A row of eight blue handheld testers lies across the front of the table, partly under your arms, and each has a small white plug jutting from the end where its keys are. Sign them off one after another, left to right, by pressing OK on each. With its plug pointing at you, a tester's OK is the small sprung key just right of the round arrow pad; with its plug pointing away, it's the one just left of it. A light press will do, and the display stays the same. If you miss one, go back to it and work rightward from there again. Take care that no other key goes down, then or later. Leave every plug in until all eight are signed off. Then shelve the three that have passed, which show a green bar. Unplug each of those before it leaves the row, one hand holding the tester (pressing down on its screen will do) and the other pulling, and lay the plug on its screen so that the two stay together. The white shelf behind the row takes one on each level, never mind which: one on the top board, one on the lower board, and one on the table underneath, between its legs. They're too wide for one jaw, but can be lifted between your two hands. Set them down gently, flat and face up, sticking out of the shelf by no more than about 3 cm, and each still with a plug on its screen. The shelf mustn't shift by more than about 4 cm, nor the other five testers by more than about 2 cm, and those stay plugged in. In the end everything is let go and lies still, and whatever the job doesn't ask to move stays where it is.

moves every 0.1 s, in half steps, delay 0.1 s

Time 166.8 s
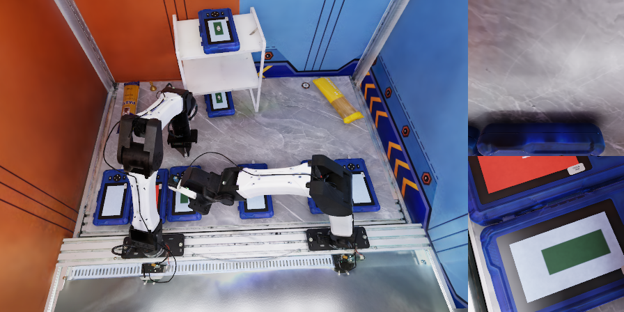C560 R463706329447583515525499597000 L453714377501596471600501505010

R496502502
R497504500
R499504501
R500504500
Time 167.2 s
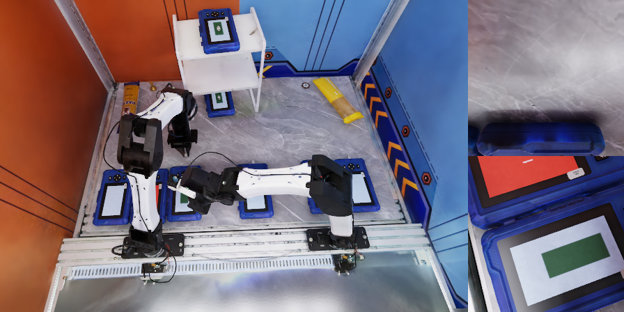C560 R463706329446583515525499597000 L453714377501596471600501505010

R500504500
R500506500
R500506500
R500504500
R500504500
R530504502 L500498476
R560502505 L501496450
R568500504 L501492448
R573482505 L506476454513498498491
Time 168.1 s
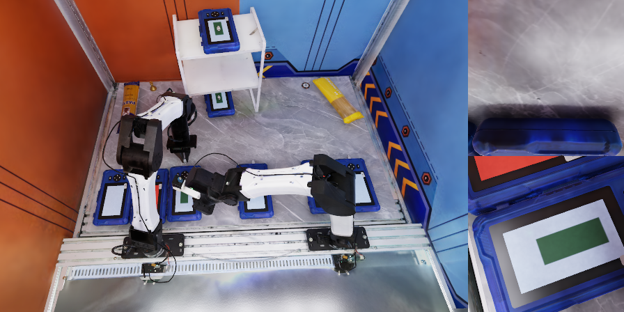C560 R471710330450585515526499597000 L452717369499593463600503505010

R567468503503498508500 L510470461520498496491
R561476501502498507500 L512476465518498497491
R567480503 L513478461517498496491
R570484503 L513482458515498498491
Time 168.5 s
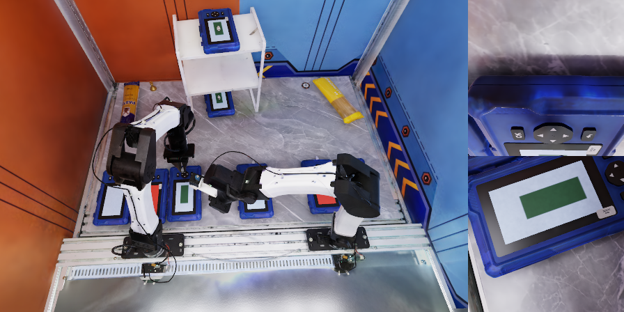C560 R481707331448584515526499597000 L452714360500594467600502505010

R565490502 L510484461514498496491
R540488498496512504500 L510490455514498496491
R514488493490526505500 L510498450514498496491
R507494493486540504500 L510518440513498498491
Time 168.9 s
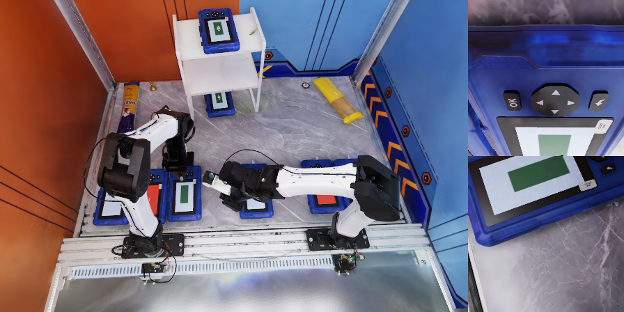C560 R488706332447583516529501596000 L452714350500595468600502505010

R507496493483548504500 L512530444514498496491
R507496493485552502500 L513530474515496498491
R508496497485556502500 L513524503517496496491
R507494498485558502500 L513514525517496496491
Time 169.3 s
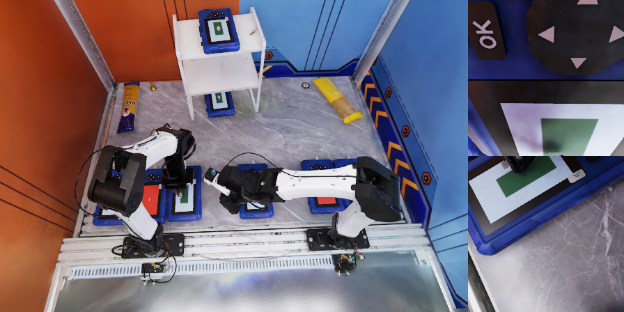C560 R489706330449584520549508587000 L452719340499595467600502505010

R506494500485560502500 L513508525515498495491
R504494501485560502500 L510504516511498496491
R507500501484560500500 L510504516511498496491
R510504504489544498500 L510504516511498496517
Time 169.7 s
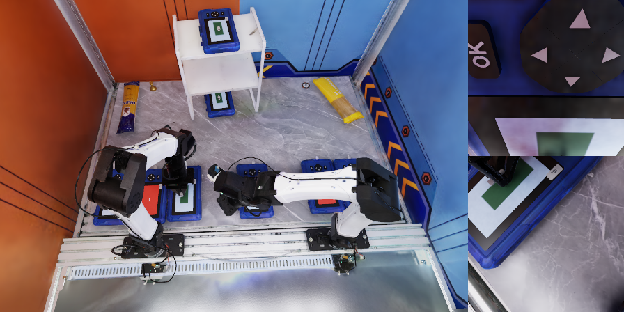C560 R488705330453584526569516571000 L452720341500595469600502506010

R510504504493530496500 L510504516511498496517
R510504504498518496500 L510504516511498496514
R509502502501512496500 L510504516511498496500
R506500502503508497500 L509502514508500497500
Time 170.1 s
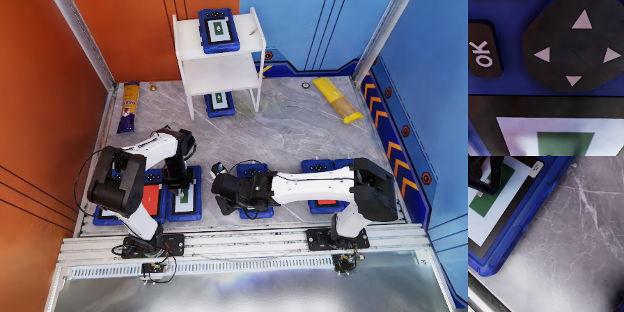C560 R489705331456585527575519563000 L452720341500595470600502506025

R504500501503506497500 L509502514507500498500
R504500501503504497500 L506490511
L504478511
R477508487 L504458511
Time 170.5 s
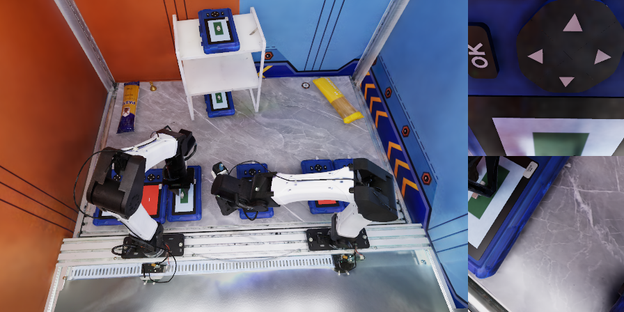C560 R489705331457586529577518561000 L453720341501596472600501507025

R450514472501502499500 L502438510
R450514469 L502438504
R448516468 L484450512502500489500
R446514471499506501500 L466464523503500476500
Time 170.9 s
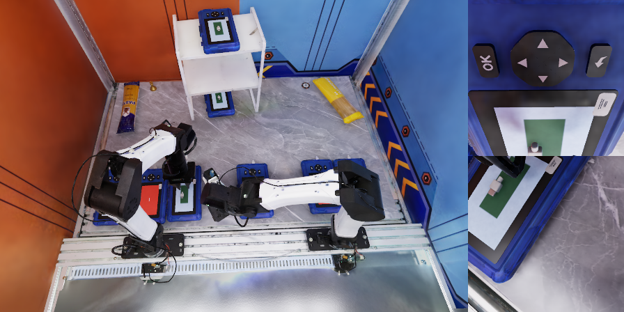C560 R482708326459586529577516562000 L455714345504597478600498507025

R452510479499506501500 L465472522501500477500
R447514472 L465470536508504473505
R449516471 L473468546512508465505
R456514474 L481470539511508470500
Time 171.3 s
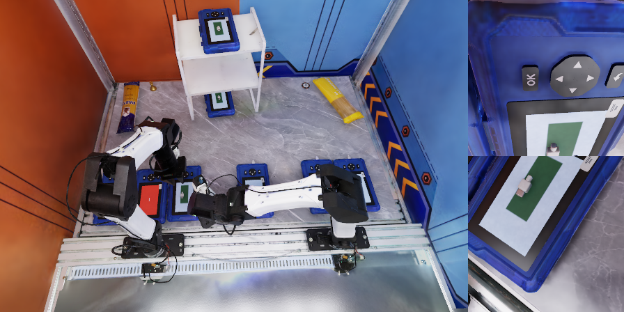C560 R472710321458586530578517560000 L448713351518597481598484511030

R453518469501504499500 L475474547514506467500
R450520469501506499500 L475478547513508464500
R456516477 L481480539511508467500
R454520473 L475478547512506465506
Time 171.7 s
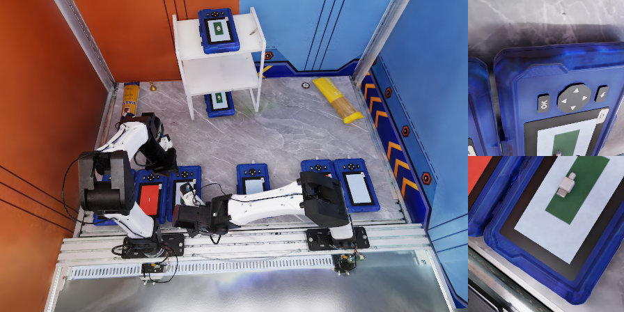C560 R462712315458585530578518560000 L442711358533594488594468512030

R456522472500506497500 L478474550515508462506
R459518477 L485476541514508467500
R481536488 L481474537512506465500
R503550505501502496500 L485474532511508467500
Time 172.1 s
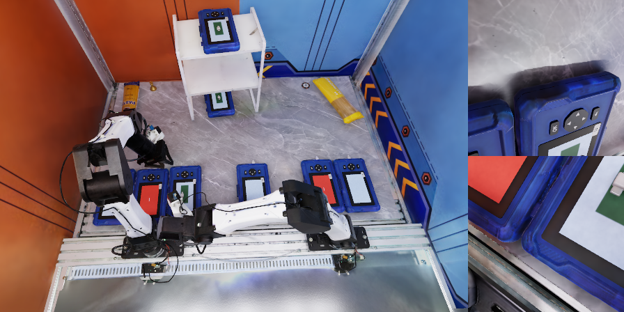C560 R455714311458585531579518558000 L438710366546589495588454510035

R508556515 L484472536511506464500
R508550515 L490476523507504474500
R508542512 L495476514506504476506
R505532512 L498476511504504477506
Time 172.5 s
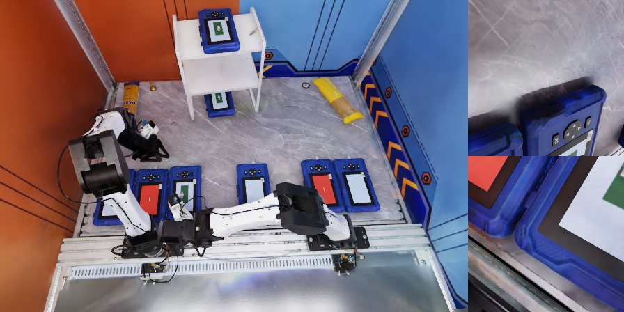C560 R455720311459586531579517558000 L435710372556583500583444506038

R505528512 L495478514504504477500
R507530514 L492480512502502480500
R509532514 L495478509502502480500
R509532514 L496478507500502482500
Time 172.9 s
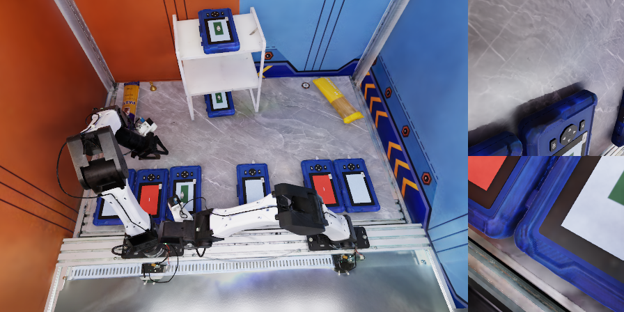C560 R454721311457585531579518558000 L434709375562579502578438504040

R511532515 L496478507500502482500
R511532515 L495480506500502482500
R511528515 L499480501499502486500
R511526515 L501482496499502489500
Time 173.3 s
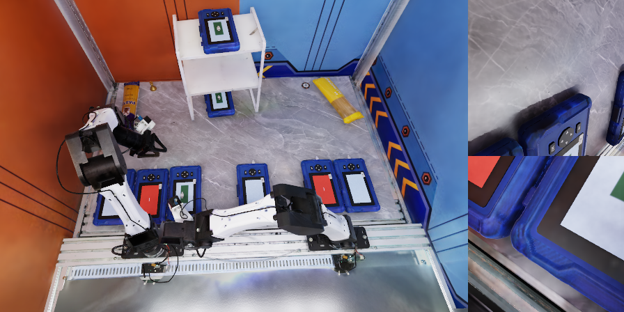C560 R454722311457585531579518558000 L432709377566575503575434502040

R509522514 L504482493498502490500
R511522515 L502482494497502492500
R512522513 L502484494497500492500
R511520512 L502484494497500492500
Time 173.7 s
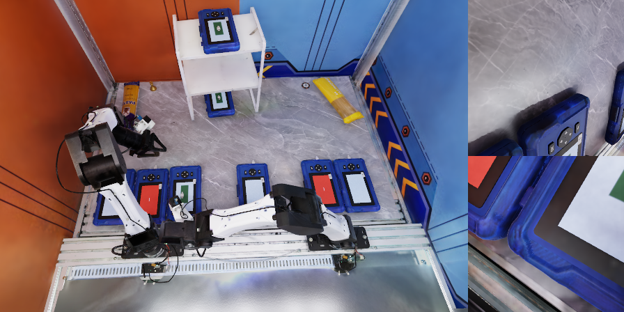C560 R455723312458585531580518558000 L433708377567575503575433502040

R505512507 L502488494495500493500
L502492494497500495500
L501496496
L501498496
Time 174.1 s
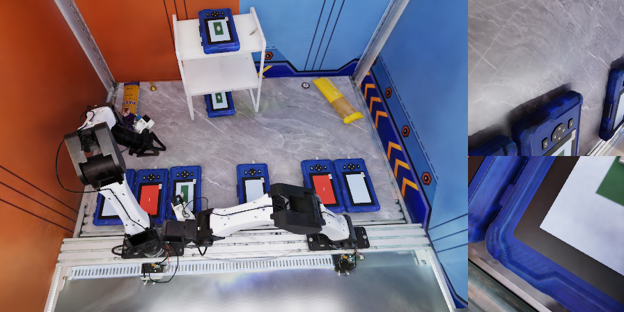C560 R456725313459586532580517558000 L433706376569573503573431502040

hold
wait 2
R499504507
R495508517
R497510524501502499500
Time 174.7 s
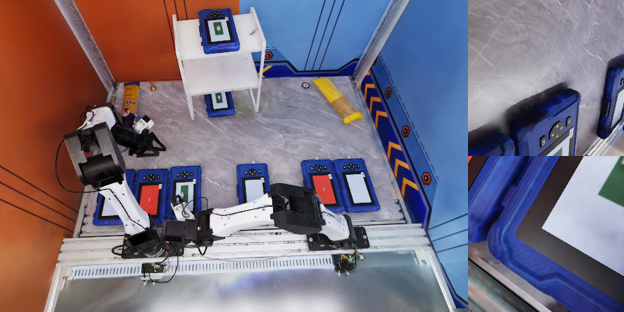C560 R455725313459585532580517558000 L433706376569572502572431503040

R499510526
R499508526501502499500
R498504530
R495502560501506501500
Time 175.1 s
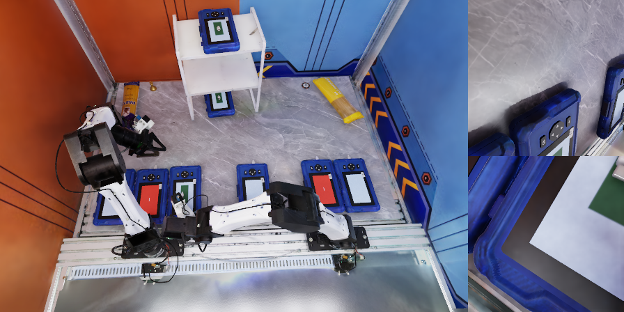C560 R455726315460586532579516559000 L433706376569572502572431503040

R496500590504508501500
R498500589506510502500
R496498601506510502500
R496500601504506501500
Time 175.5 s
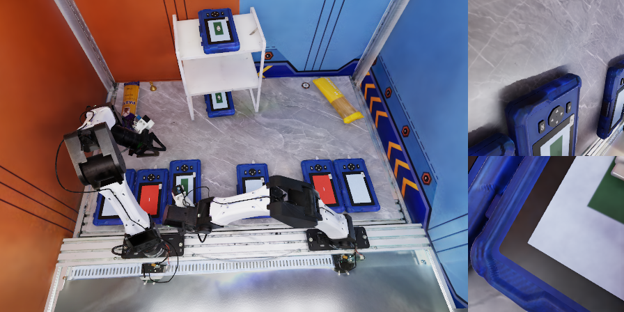C560 R455727325460586532581516557000 L433706376569572502572431502040

R494498585504504501500
R494498594
R493498601
R493498590
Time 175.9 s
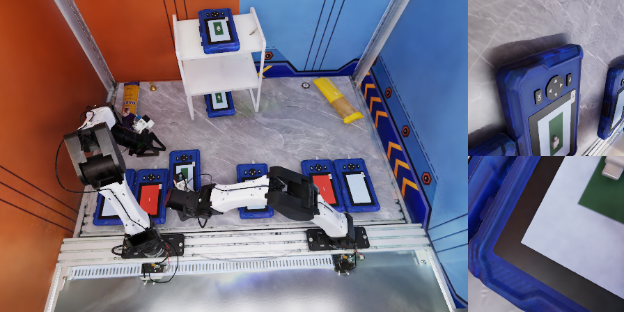C560 R455727336460586533581516557000 L433706376569572503572431502040

R494498591
R495500584
R495500575
R497500561
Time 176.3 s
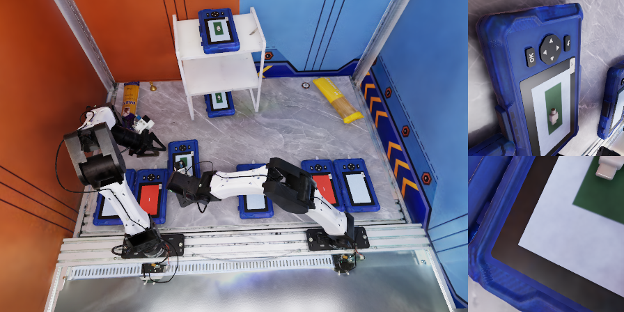C560 R454727347460585533581517556000 L433706376569572503572431502040

R499500555
R499500550499500499500
R497500548
R499500550
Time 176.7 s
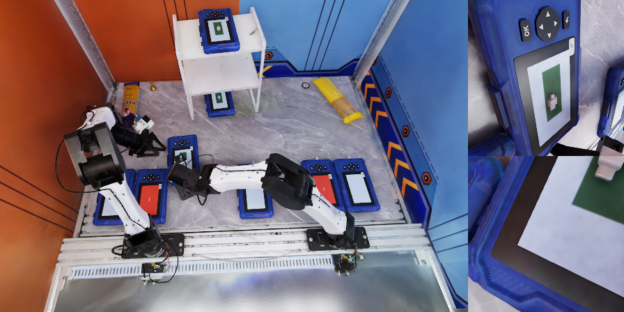C560 R453727352459586532580517557000 L433706376569572503572431503041

R500500545
R501500541
R502496540
R501494541
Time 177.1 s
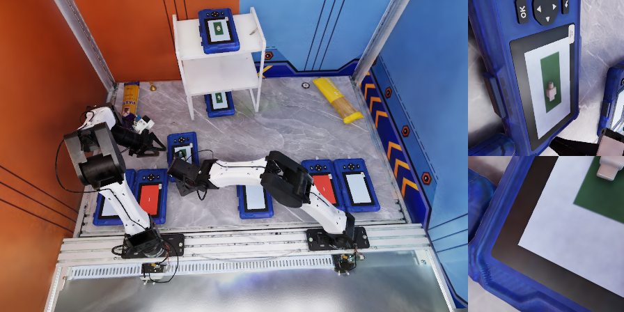C560 R453727355459586531580517558000 L433706376569572503572431503041

R502492540
R502494537
R501494533
R501492533
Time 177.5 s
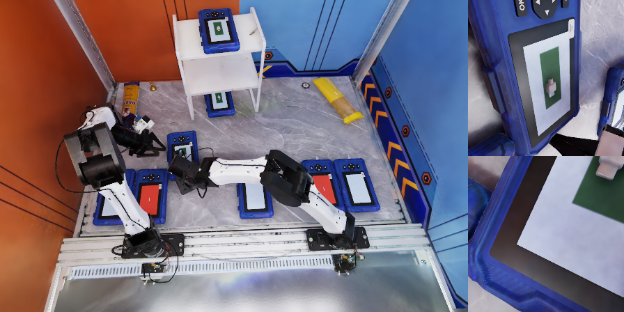C560 R453727356460586530580517558000 L433706376569572503572431503041

R500492530
R500494530501506501500
R502494528
R500494521
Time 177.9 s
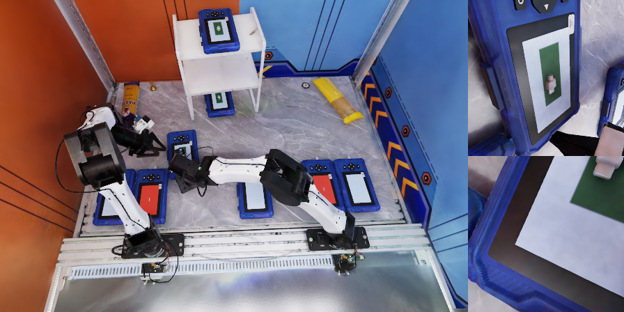C560 R453727358460587530580517557000 L433706376569572503572431503041

R499494510
R496494499
R496494496
R496494496
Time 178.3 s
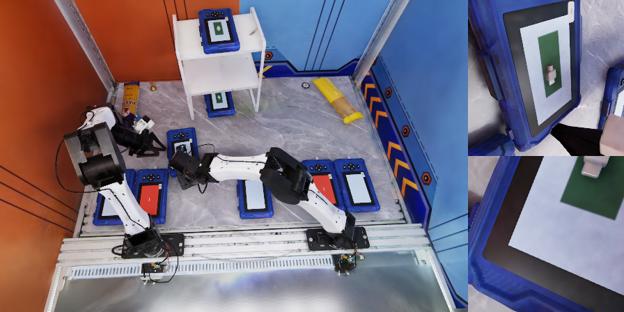C560 R454727360461586531581517556000 L433706376569572503572431503041

R496494496
R496496496
R494496498
R496496496
R496496496
R496498496
R496498496
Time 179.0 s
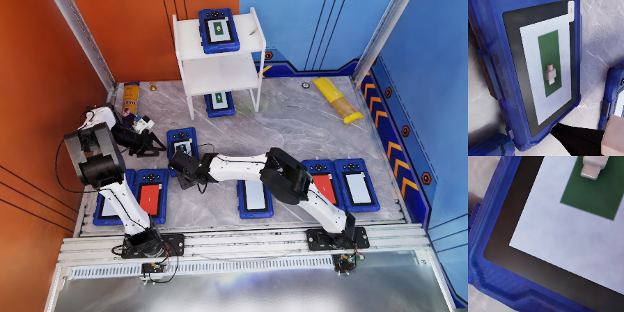C560 R454726360461586532582516556000 L433706376569572503572431503041

R496498496
R495492493500490503500
R494488489500480503500
R495484485499472501500
R496480480497468503500
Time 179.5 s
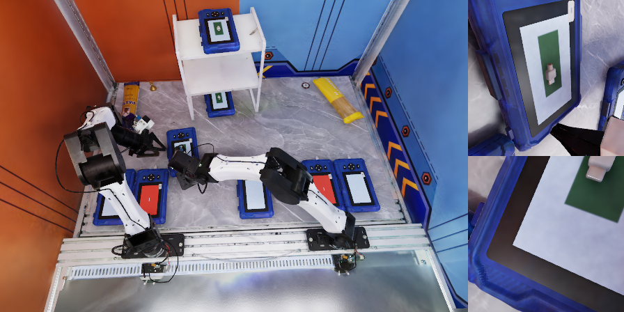C560 R453726360460586532579515560000 L433706376569572503572431503041

R500458479493476505500
R506436478486484507500
R513412479475496513500
R516396482463504518500
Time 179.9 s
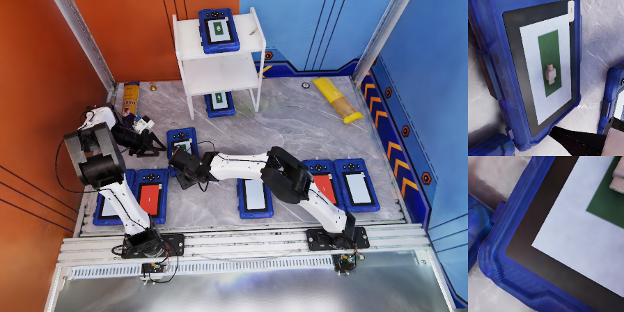C560 R453723359457586527574516565000 L433707376569572503572431503041

R524402500456510523514
R535420512449514524509
R547452523446514522515 L501512501500496500500
R550474522443514522508 L503522500500494500500
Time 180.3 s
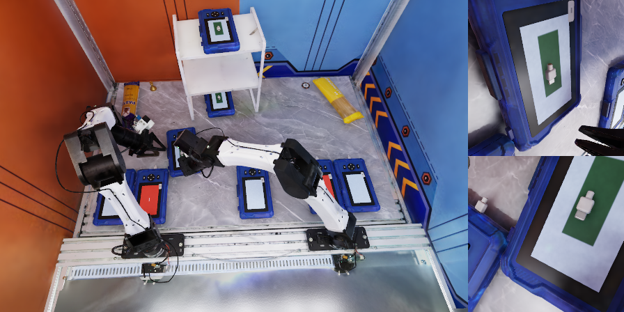C560 R456712367449584519577534554012 L433707376569572503572431503041

R548486518443512522516 L504532501500490500500
R548488513442510523511 L505532507501488501500
R536490513443510525515 L504530511504488501500
R528492517444510528510 L504528514507488501500
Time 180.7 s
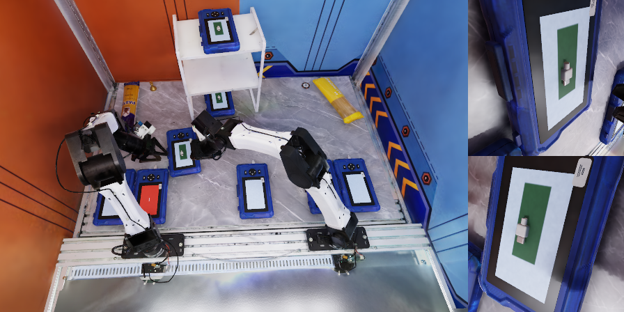C560 R464712378443582507579551535032 L434713374569572503572431509041

R510510516444510528508 L502516515508490499500
R494530516444508528500 L501504517508494499500
R484532497455502521500 L503492518508496499500
R486522477467498513500 L502490515508498499500
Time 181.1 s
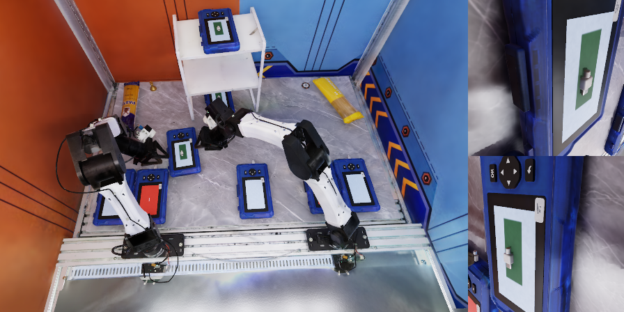C560 R467713386436576500575563519040 L434717374568573505572432511041

R489500467476494509500 L504488514507498498500
R487486467484492510500 L504490511507498498500
R491488468485492508500 L503490508
R494494468486492507500 L503494505
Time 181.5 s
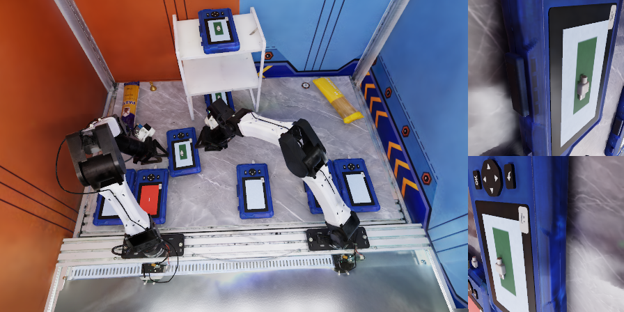C560 R466715386433574495573567513040 L433716376568573508572432510041

R494496471488494505500 L501496501
R497498476490494502500
R500500482493496502500
R503502487
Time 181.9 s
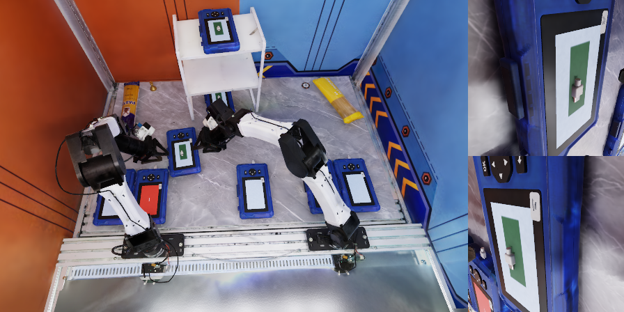C560 R465714384431572491571569512040 L433715376568573509572431510041

R505504494
R504502498
hold
R503498503
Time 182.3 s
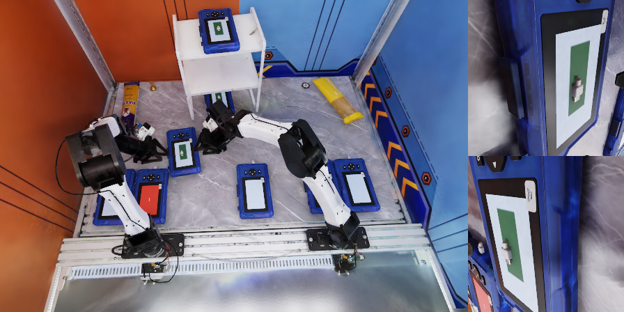C560 R465715382432572489571569511040 L434715376568573509572431510041

R501498501
hold
R501496501
R501496501
R500496503
R500494503
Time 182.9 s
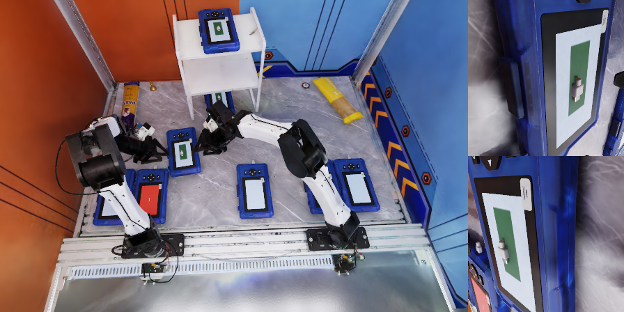C560 R465716382432572488571569511040 L434715376568573509572431510041

R499492504
R499492504
R497514503 L507520501
R495534503 L511538502
R495534503 L511536502
R492542503 L510538509
